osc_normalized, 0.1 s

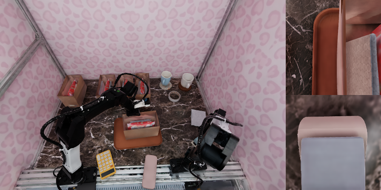R 142 -448 38, 3 -8 -100, -91 -42 1, 32. L 298 -46 140, 3 -48 -88, -100 -3 -1, 32. Camera -137 -26 881, 61 -7 -79, -10 -100 1

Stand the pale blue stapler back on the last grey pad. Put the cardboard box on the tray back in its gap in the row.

[-0.013, 0.010, 0.028, 0.019, 0.020, 0.000, 0.44, -0.005, 0.003, -0.011, 0.009, 0.008, 0.002, 0.95]
